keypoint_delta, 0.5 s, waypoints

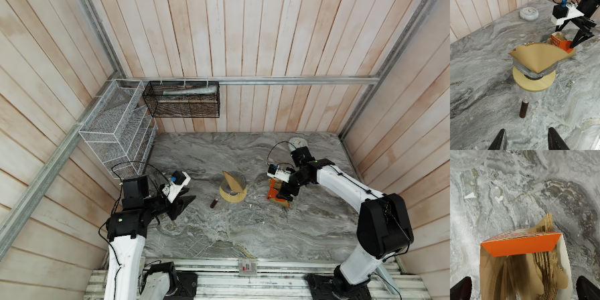R 223 791 416, -39 91 17, 43 1 90, 92. L -142 615 303, 65 52 55, 65 -1 -76, 37. Camera 892, -2 78 62, 100 3 0

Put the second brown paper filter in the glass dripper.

R495511502506503508505501497 L500500500503499496497500503
